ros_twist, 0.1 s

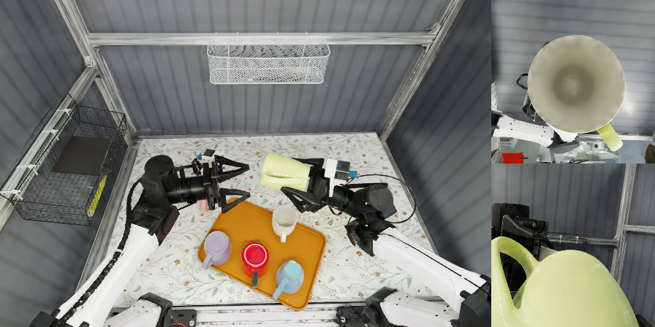R 249 -51 379, 30 90 32, 94 -34 8, 77. L 232 61 377, 13 -99 0, 8 1 100, 97. Camera -118 60 882, 63 -1 -78, -2 -100 -1

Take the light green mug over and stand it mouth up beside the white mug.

right_twist: {linear: {x: -0.005, y: -0.001, z: 0.022}, angular: {x: 0.04, y: -0.05, z: 0.02}}
right_gripper: {position: 0.036}
left_twist: {linear: {x: 0.047, y: -0.053, z: 0.017}, angular: {x: 0.00, y: -0.12, z: 0.11}}
left_gripper: {position: 0.097}
